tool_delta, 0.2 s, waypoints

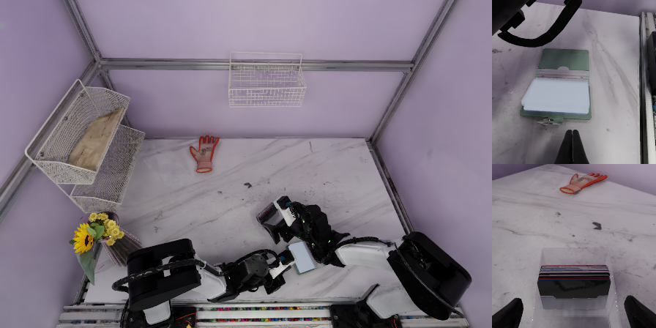R 113 804 412, -61 48 63, 72 0 70, 95. L 140 839 250, 82 47 34, 38 0 -92, 0. Camera 889, 1 78 63, 100 -1 0

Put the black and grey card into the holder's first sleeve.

R499501501499501500501 L500499500500500499500
